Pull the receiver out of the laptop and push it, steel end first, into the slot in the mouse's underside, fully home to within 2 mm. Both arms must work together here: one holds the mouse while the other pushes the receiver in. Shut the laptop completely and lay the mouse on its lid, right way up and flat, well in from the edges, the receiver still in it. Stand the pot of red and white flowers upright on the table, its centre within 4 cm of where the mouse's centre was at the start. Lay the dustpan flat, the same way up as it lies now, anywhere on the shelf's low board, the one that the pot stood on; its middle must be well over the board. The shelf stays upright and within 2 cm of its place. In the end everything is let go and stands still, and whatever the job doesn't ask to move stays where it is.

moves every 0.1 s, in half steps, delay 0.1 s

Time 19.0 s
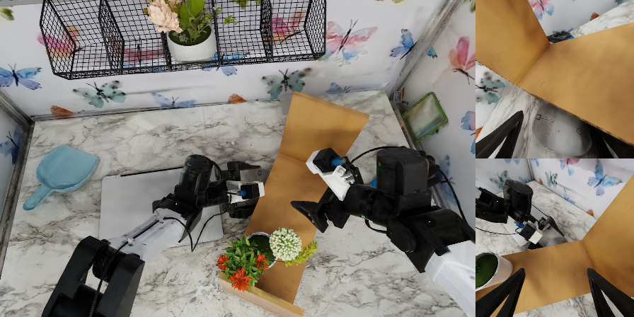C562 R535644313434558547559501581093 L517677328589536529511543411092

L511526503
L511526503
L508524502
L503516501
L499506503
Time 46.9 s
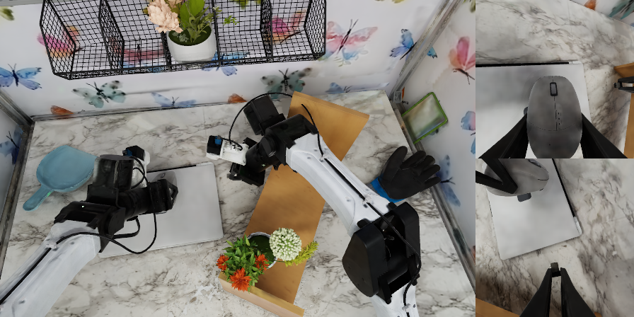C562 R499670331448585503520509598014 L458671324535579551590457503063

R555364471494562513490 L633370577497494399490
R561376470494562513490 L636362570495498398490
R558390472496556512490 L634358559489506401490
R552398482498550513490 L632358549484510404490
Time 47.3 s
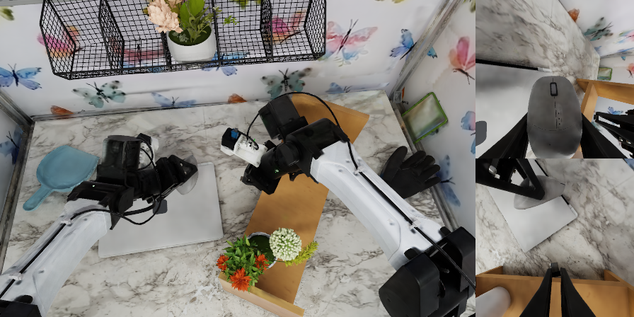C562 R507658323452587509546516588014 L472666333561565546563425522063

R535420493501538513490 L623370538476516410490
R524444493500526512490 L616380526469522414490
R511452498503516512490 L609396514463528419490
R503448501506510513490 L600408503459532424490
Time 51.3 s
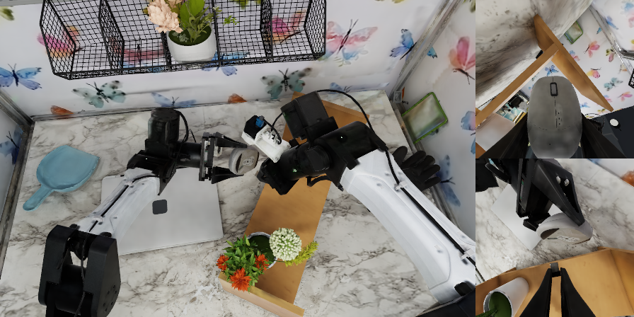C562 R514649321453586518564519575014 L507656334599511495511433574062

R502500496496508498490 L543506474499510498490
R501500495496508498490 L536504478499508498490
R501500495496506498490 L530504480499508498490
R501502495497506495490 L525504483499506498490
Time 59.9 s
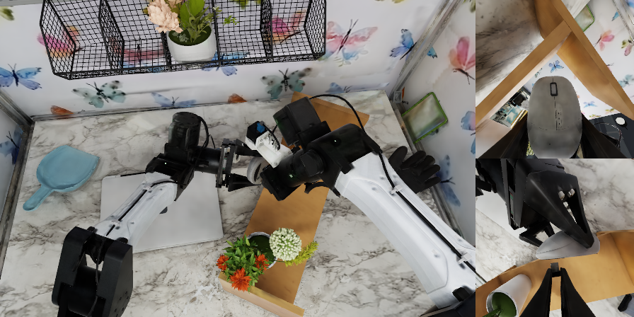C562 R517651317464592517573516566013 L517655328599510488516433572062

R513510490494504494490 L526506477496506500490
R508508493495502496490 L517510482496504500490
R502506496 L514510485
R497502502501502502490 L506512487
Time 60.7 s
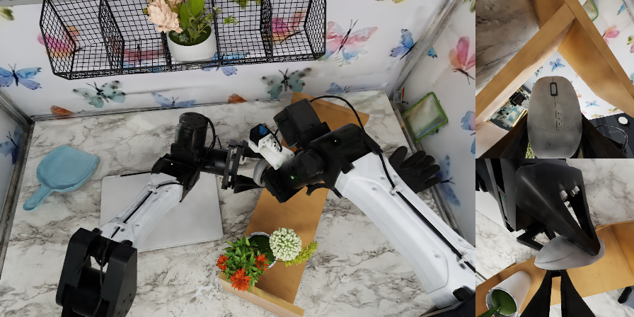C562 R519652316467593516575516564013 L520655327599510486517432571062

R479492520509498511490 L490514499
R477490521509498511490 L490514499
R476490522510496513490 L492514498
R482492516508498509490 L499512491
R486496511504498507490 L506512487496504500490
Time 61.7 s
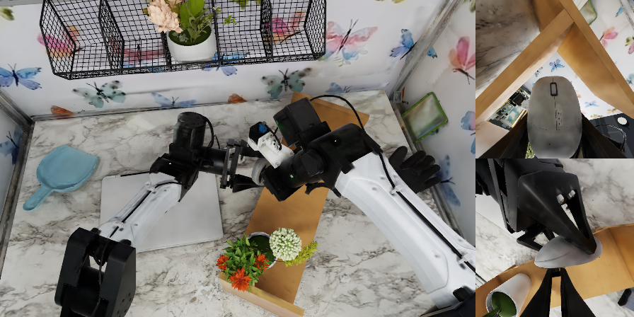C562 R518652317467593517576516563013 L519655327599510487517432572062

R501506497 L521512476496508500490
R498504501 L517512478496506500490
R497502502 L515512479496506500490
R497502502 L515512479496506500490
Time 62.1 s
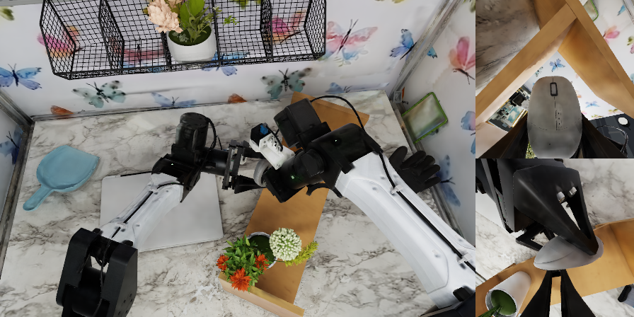C562 R519652316468594516576515563013 L520655327599510486517432571062

R497502502 L515512479496506500490
R497502502 L514512480496506500490
R496502505 L512510481496506500490
R494498509 L508506486496506500490
R490494511505500504490 L507502489
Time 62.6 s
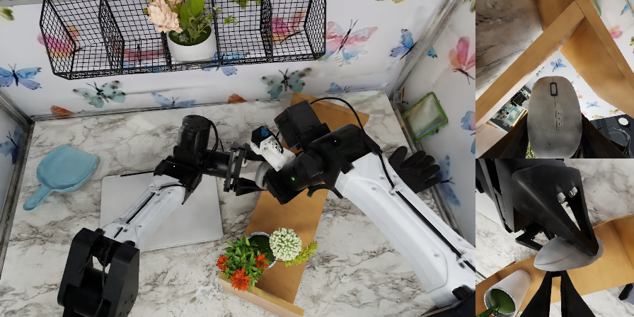C562 R520653315469594514577516562013 L521656326598511485518433572062

R490494511505500504490 L505500490
R491494512505500504490 L505500490
R491494512505500504490 L505500490
R493494511505500504490 L506500491
R493494511505500504490 L505500492
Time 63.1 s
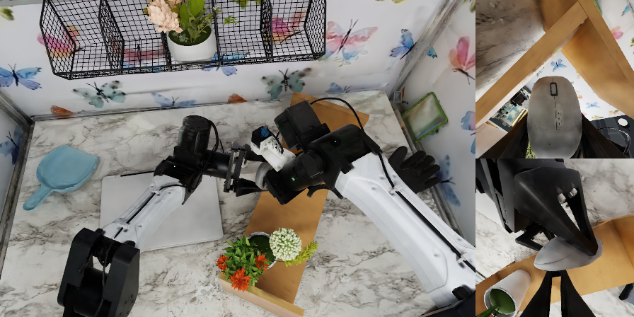C562 R520653315469594514577516562013 L521656325598511485518433572062

R492494510505500504490 L505498492
R492494510505500504490 L505498492
R488492514508500505490 L503498493
R485490518509498506490 L501496497502502499490
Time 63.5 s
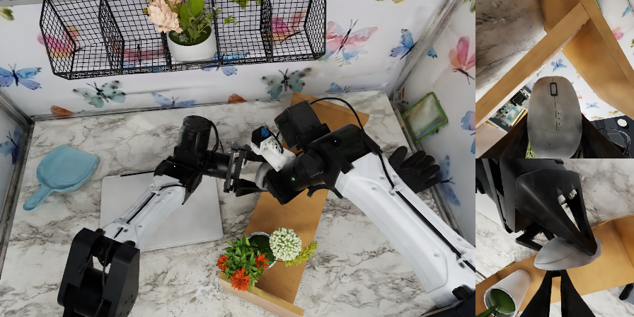C562 R520653315469594514577516562013 L521657325598511485518434573062

R482488520510498508490 L499496498
R479486524511498510490 L496496500
R476484526512498512490 L494496501
R473480528515498514490 L492496502
R469478533517498516490 L490494506502500499490
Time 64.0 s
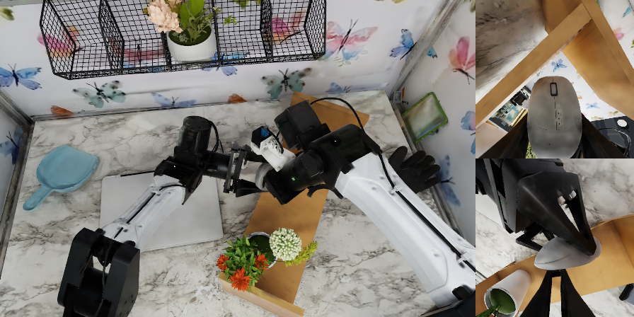C562 R520653315469594514577516562013 L521657325598511485519435573062

R466476537518498517490 L488494507
R464476538518498517490 L486494508
R464474538519498519490 L488494507503500498490
R464474538519498519490 L488492507
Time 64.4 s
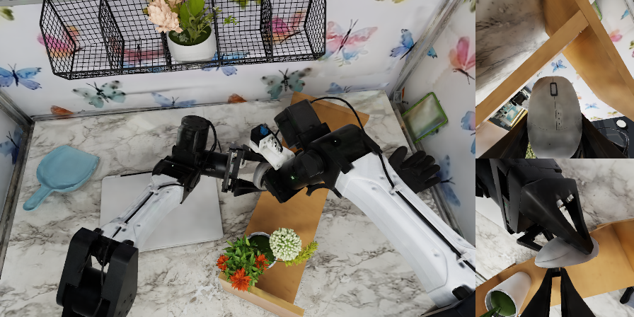C562 R519653316467593515576517563013 L520657326598512486518435574062

R463472539519498519490 L488494507503500498490
R462472537519498519490 L490494506
R462472537519498519490 L490494506503500498490
R469478530515498514490 L489498509
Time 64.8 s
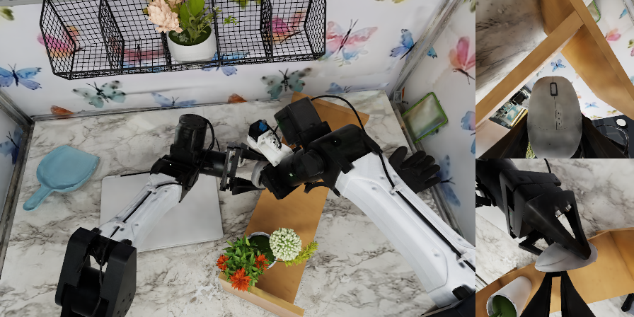C562 R517651318464591518575517563013 L519656326598511486518434573062

R471478529515498514490 L491500508
R471478529515498514490 L491500508
R471478529515498514490 L491500508
R472478526515498514490 L492500507
R473478528514498512490 L492500507
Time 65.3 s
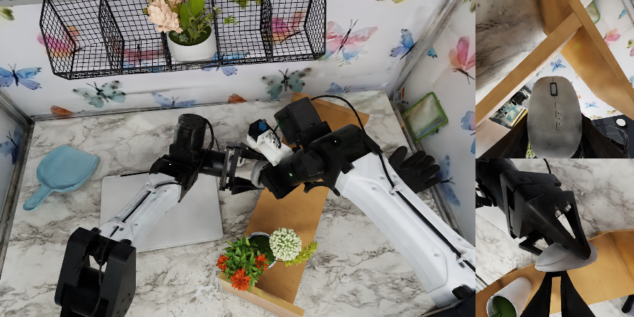C562 R517651318463591519575518563013 L519656327598511486518434573062

R473478528514498512490 L492500507
R473478525514498512490 L494500506
R473478525514498512490 L494500506
R477480521512498512490 L494500506
R480484517510498508490 L494500506
R481486511507498508490 L494500506
R485490507504498507490 L494500506
R488492503501498506490 L494500506
R490494499500498504490 L494500506
R490494499 L494500506
R490494499 L494500506
R490494499500498504522 L494500506
R490494499500498504522 L494500506
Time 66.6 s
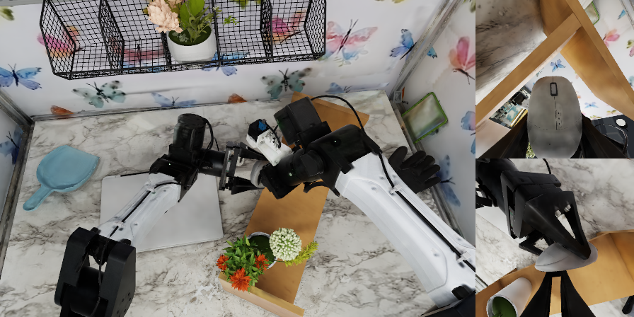C562 R517651319463591519575518563016 L518656327598511486518434573062

R487494498500498504518 L494500506
R481494492500496504500 L495498508
R482494494500496504500 L495498508
R482494494500496504500 L495498508
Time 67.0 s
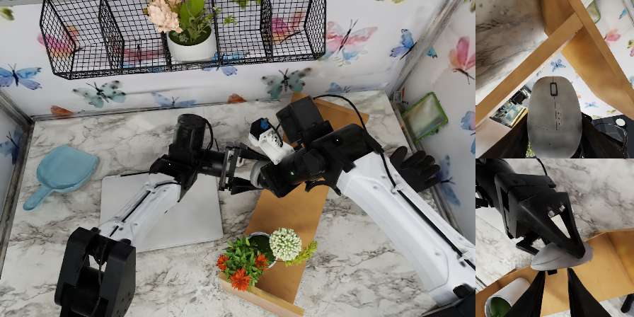C562 R517651319463591519576517563034 L518656327598511486518435573062

R493492488 L495498508
R500490481 L495498508
R514488473499498503500 L495498508
R526486466 L495498508
R534490463500498500500 L494500509
R542498461501500502500 L489500513
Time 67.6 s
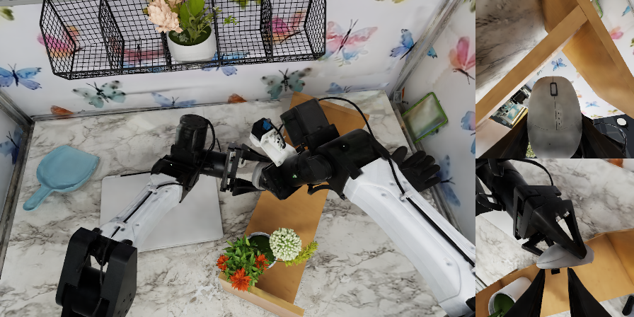C562 R517649318459588523575518564034 L520656325598510484519434573062

R537510464509500511500 L483500518500494500490
R529516471519502519500 L483500518500494500490
R516514481526502528500 L486500515500494500490
R505506492535502535500 L488500514500494500490
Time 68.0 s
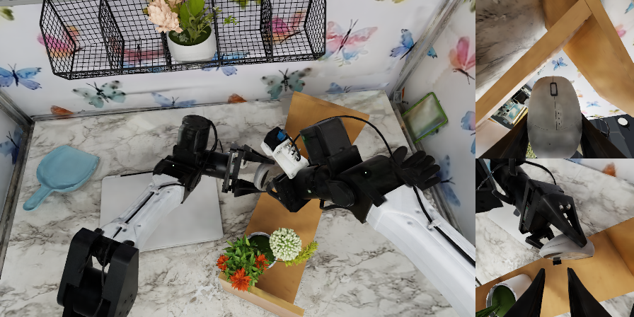C562 R521650313449580532573519566034 L520656325598510484519434573062

R499500503538502540466 L489500513
R496498509539504542466 L495502508
R494496513538504540487 L499504503
R493492516538504540500 L503504501
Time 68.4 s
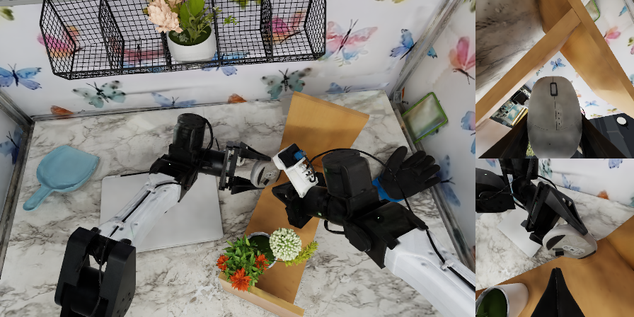C562 R520651312436562545569520569000 L519656327598510485518433572062

R495490515537504538500 L502504499
R498490515535506535500 L502506499
R500488512526506528500 L502506499
R501490513520506521500 L501504497
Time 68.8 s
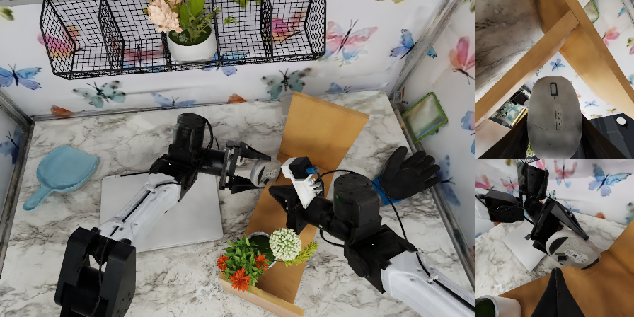C562 R518651314426536556565520573000 L519656327598510486517433573062

R504502511507504512500 L501504497
R509520506497504502500 L501504497
R511534503489506497500 L501504497
R512544500486506492500 L501504497
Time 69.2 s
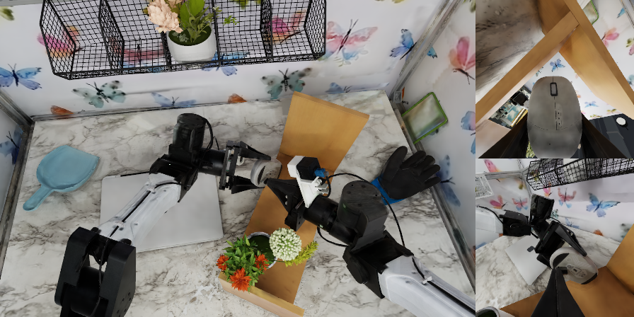C562 R516645315423524559563517575000 L519656327599510486517433573062

R513550499483506491500
R513550499483506491500
R512542500486506492500
R509528499490504495500
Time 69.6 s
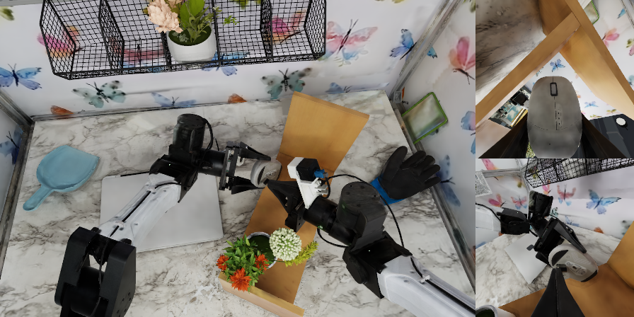C562 R517649315424528559564520574000 L519656327599510486517434573062

R505514501495502496500
R503506501
hold
hold
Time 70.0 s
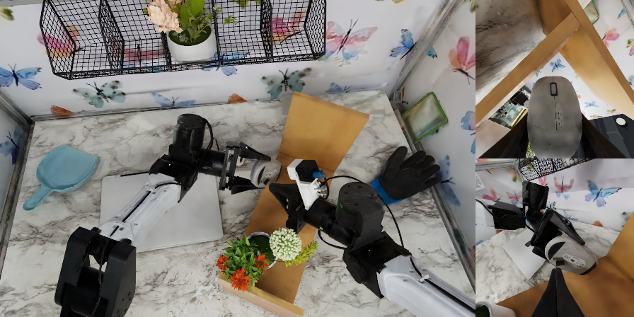C562 R518651315425531559566521573000 L519656327599510486517434573062

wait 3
R498496501
R498496501
R498496501
R498496501
R498496501
R500496500
R501496502
R499496503
R498496501
hold
R501500502502502499500 L508500493
R505504504500502496500 L514498489500504500490
R507508503501504495500 L520498486
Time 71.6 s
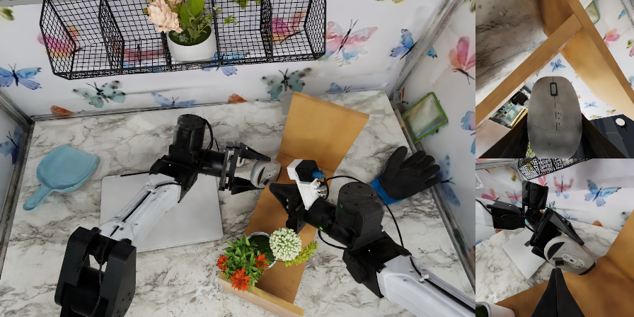C562 R518651315425531559566520573000 L518657327598511486517435574062

R507510503500504493500 L524490486504506500490
R504508502499504494500 L527490483504506500490
R503508501 L524490486504506500490
R500506500 L522488489505504497490
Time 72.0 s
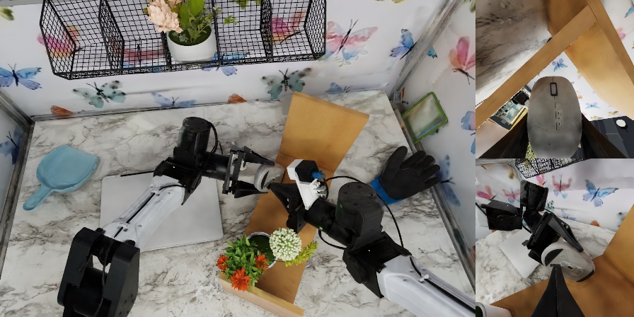C562 R519652316427532560567518572000 L521658324598511484519436574062

R500502500 L518486491505504497490
R497500499 L518484491505504497490
L521486488505506497490
R495498499 L530478472505512497490
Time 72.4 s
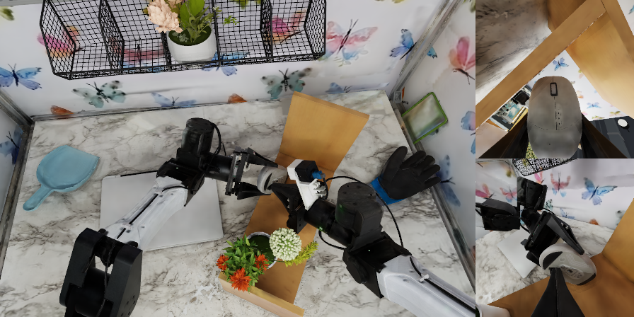C562 R520653316428533561568518571000 L522658323598511483520435573062

R493498500 L539472460506518494490
R490498499 L548462448506522491490
R488498500 L554452435509528488490
R488496500 L550452440509528488490
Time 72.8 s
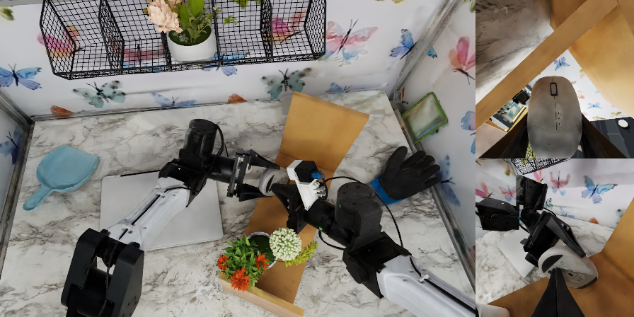C562 R520653316429534561569518570000 L524658322598511482521436574062

R487496501 L547452442509526488490
R487496501 L545452443509526488490
R488496500 L545454443509526488490
R487496498 L544454441509528488490
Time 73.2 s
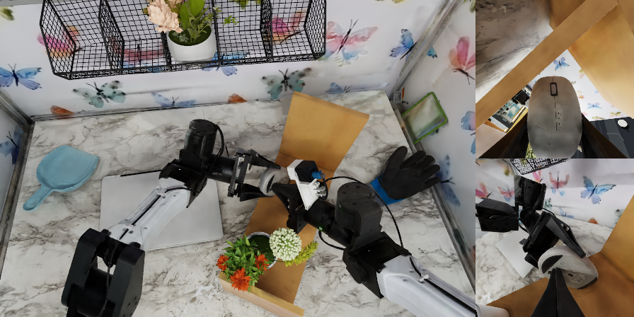C562 R520653316429534561569518570000 L524658322598511482521436574062

R487496498 L544454441510528489490
R487496498 L544454441510528489490
R487496498 L544454441510528489490
R487494501 L545452443509526488490
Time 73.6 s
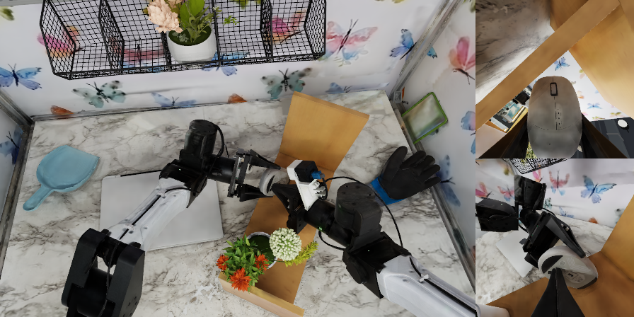C562 R520654316429535561569518570000 L524658322598511482521436574062

R487492501 L545450443509526488490
R487492501 L545450443509526488490
R487494501 L545452443510528489490
R487494501 L545452443512528488490
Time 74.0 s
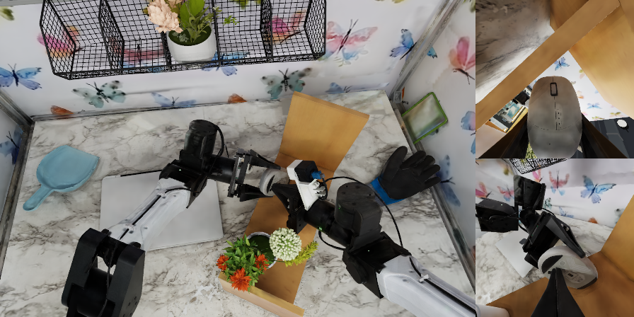C562 R520654316429535561569518570000 L524658322598511482521436574062

R504478491 L530428461516520488490
R521462480505498501500 L514404480523512488490
R555458471504510495540 L490400506533498492490
R582458465503520489540 L463398539542484496490
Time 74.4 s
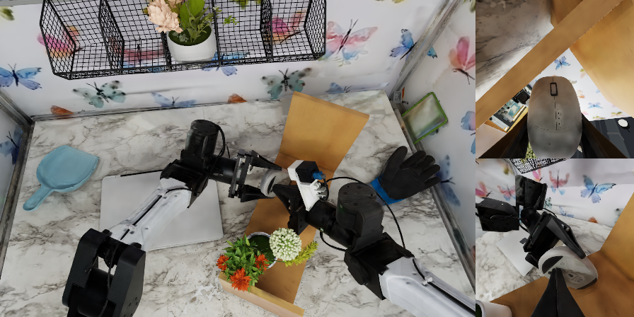C562 R521651315429535562570517570007 L525657321597510480522435573062

R602472457497534476540 L433394559559470502490
R611486452490544468540 L414394575575460508490
R613504448485550467538 L405400567590458518490
R620518447481554469519 L408416549595460527490
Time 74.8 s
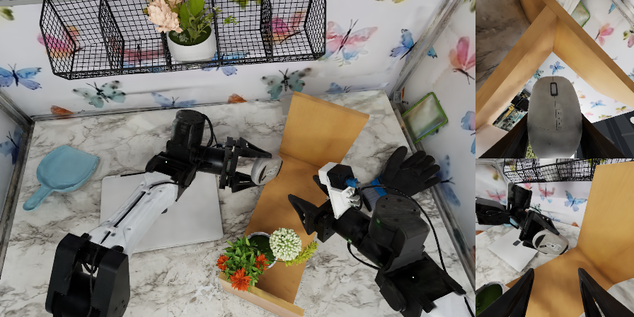C562 R537639309445536575582507556081 L514649330599517498515419557062

R622536447476556475500 L410442529596464535490
R625548448471558480500 L408462525596466543490
R625554448469558488500 L397478523595470553490
R622552447470556493500 L386482524594472560490
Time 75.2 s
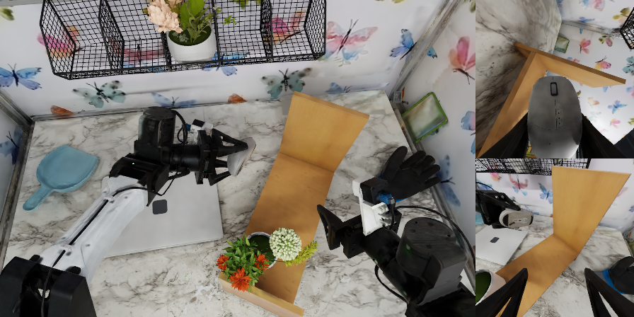C562 R552639303467544584593501536085 L503647333594529520523407529062

R611546452475552497500 L377492516591476569490
R595540457477546497500 L371498507588480576490
R569540468480534498500 L370512497578488584490
R549540477483526499500 L366522490572492588490
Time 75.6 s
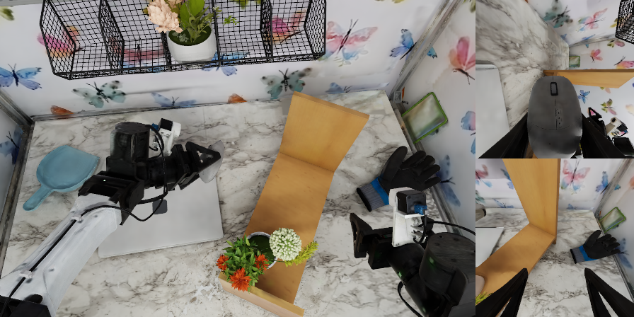C562 R568642297490553584599500512085 L485653332578546542551414501062

R528530485488516500500 L363532482560498592490
R516522488492510502500 L363540475551502593490
R509516492495506503500 L372538470542508589490
R508514493497504502500 L376534465536510586490
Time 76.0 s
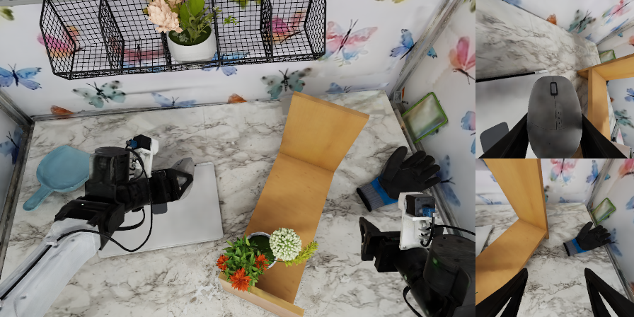C562 R572644295496556582600500505085 L463667325552566554583447484062

R504512495 L391538466525512576490
R503512493 L403542467520512568490
R501510495 L428534481518510552490
R502504496 L444522489517506539490
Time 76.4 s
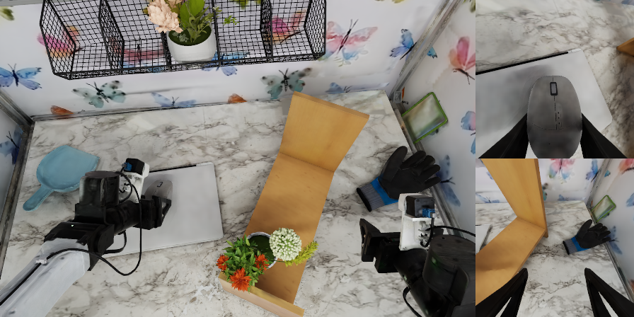C562 R572646294497558581600500504085 L450680316533579551594476477062

L464504510520504525490
L475496524521502515490
L479504520515498510490
L482512516511496507490
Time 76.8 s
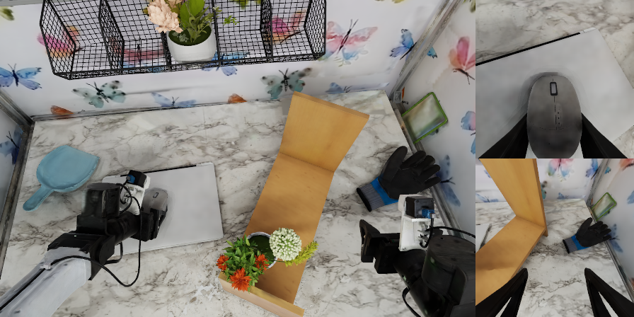C562 R572646294497558581600500503085 L447684315528580554595485473062

L484510512509496506490
L484508508505496504490
L486508504502496503490
L485508502
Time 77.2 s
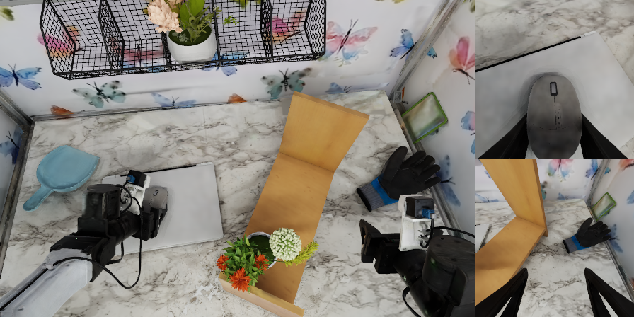C562 R572646294497558581600500503085 L447684316528578556595487472062

L485508502500496504490
L486508499500496504490
L486508499
L487508498
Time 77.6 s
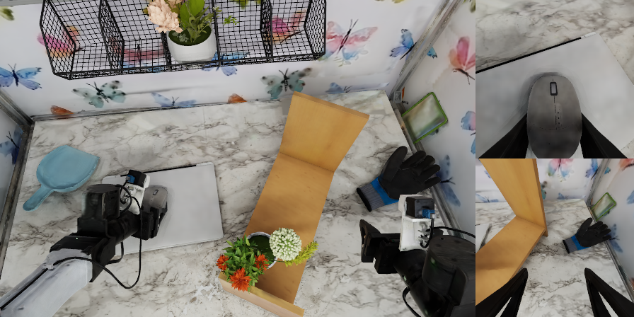C562 R572646294497558581600500503085 L447684317528577557595487472062

L489508497
L491508496
L492508495
L492508495
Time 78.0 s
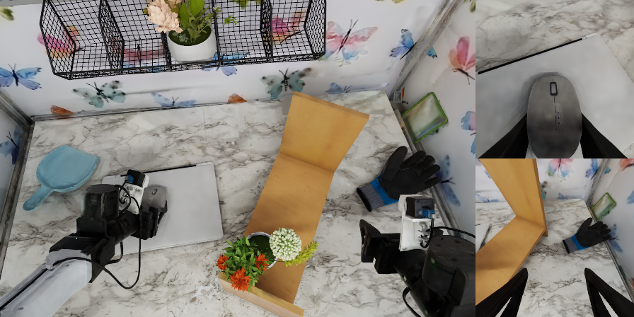C562 R572646294497558581600500503085 L446684317527577558595488472062

L492508495
L492506495
L495506496
L497506495
L497506495
L497506495
L499506494496500500529
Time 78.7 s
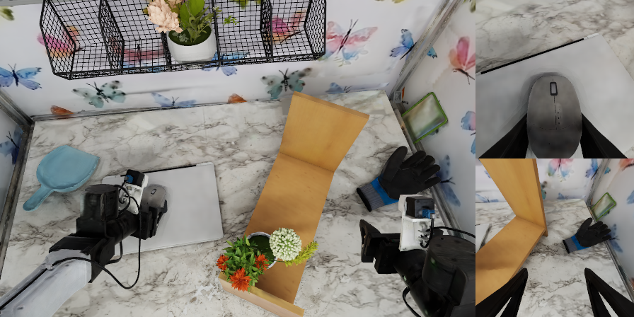C562 R572646294497558581600500503085 L446684317526577558595488473062

L499506494496500500529
L503500498497500499520
L505500497
L505500497
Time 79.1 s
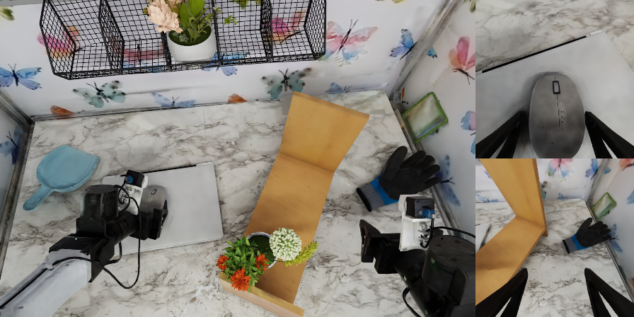C562 R572646294497558581600500503085 L445685317525578558596490473089

L505500497
L503474489
L503448482
L504410479498504497500
L510374485504508495500
L532358502515524491500
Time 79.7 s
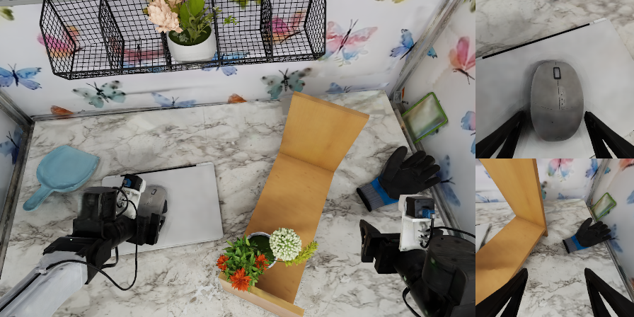C562 R572646294497558581600500503085 L443684311523583551596489475090

L555356514525540487500
L590380502529566482500
L614398492532584479500
L635404484537598473500
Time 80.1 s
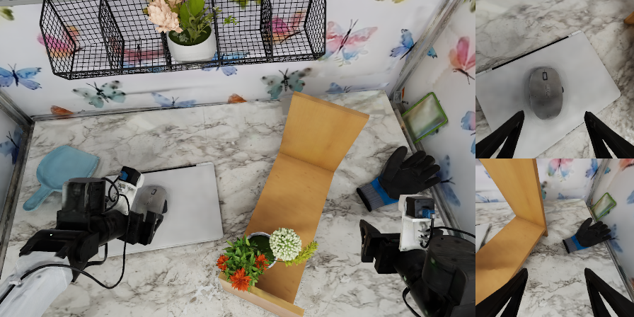C562 R572646294497558581600500503085 L449672309535582545590485459090

L650400485543606467500
L655402479549612461500
L655412470549612457500
L646424459547610450500
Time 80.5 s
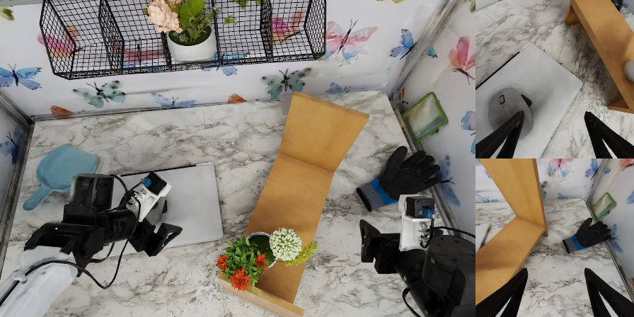C562 R572646294497558581600500503085 L467666304563572530560480422090

L643426454548606443500
L632428451548598436500
L622432450546592430500
L603438454541576433500
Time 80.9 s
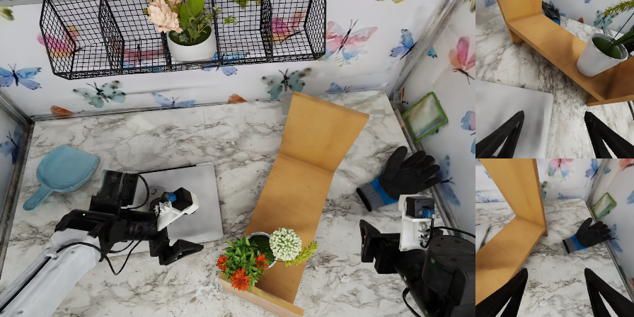C562 R572646294497558581600500503085 L484665295584554503517480404090

L588440463536564436500
L568438473532548445500
L555436486530536454500
L540438492527524463500
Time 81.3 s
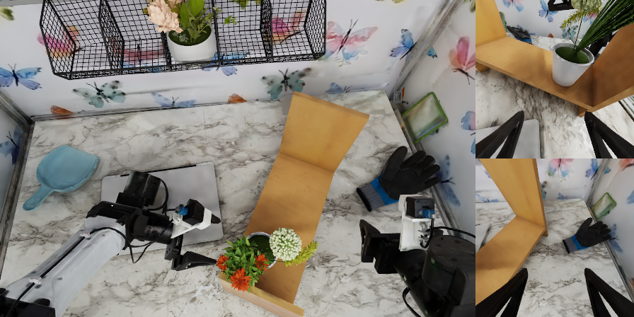C562 R572646294497558581600500503085 L492666290591538486491485402090

L531440498522518470500
L527442502519514474500
L525446503519512477500
L524448502517510478500
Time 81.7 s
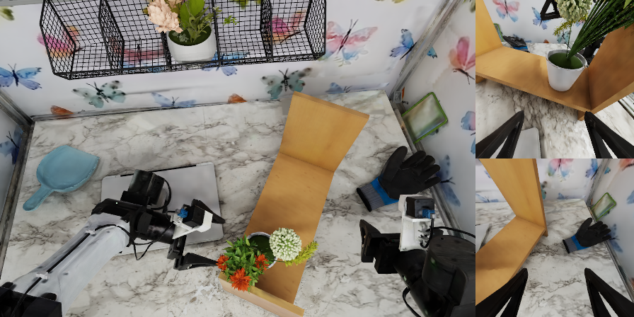C562 R572646294497558581600500503085 L493664290592535484488488402090

L524450502517510478500
L521454504515508479500
L515460505513506483500
L507470503510504489500
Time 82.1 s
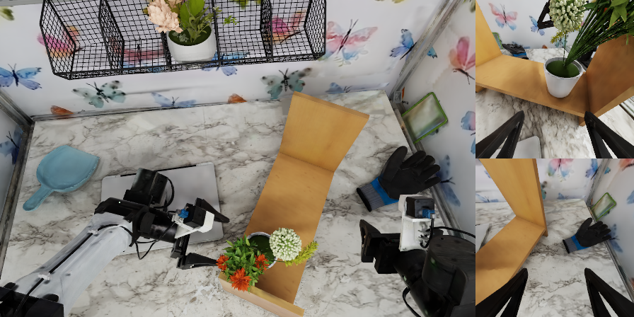C562 R572646294497558581600500503085 L496661290594530482483493402090

L503480501506502494500
L500486500
L499492498
L499494498
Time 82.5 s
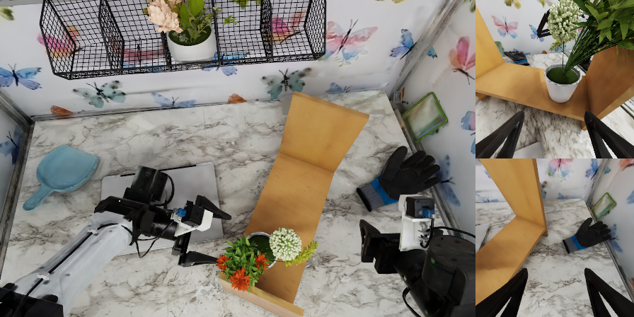C562 R572646294497558581600500503085 L496659290594527482482495402090

L499496498
hold
hold
L499504498
